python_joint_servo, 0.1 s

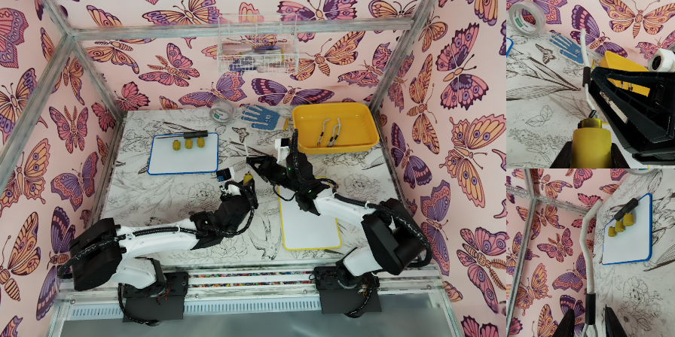R joints 34 83 39 30 -18 68, 329 -15 207, 59 78 -23, 10 -35 -93, 25. L joints -67 80 42 14 -44 -49, 259 0 197, 89 -33 -31, -14 -85 51, 31. Camera -150 -9 974, 51 -1 -86, -4 -100 -1
right.servo_j([0.595, 1.444, 0.683, 0.529, -0.310, 1.189])
right.gripper.move(0.025)
left.servo_j([-1.174, 1.397, 0.731, 0.236, -0.760, -0.861])
left.gripper.move(0.031)

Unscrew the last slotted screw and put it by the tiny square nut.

right.servo_j([0.559, 1.298, 0.649, 0.347, -0.322, 1.192])
right.gripper.move(0.014)
left.servo_j([-1.170, 1.396, 0.726, 0.240, -0.761, -0.856])
left.gripper.move(0.000)
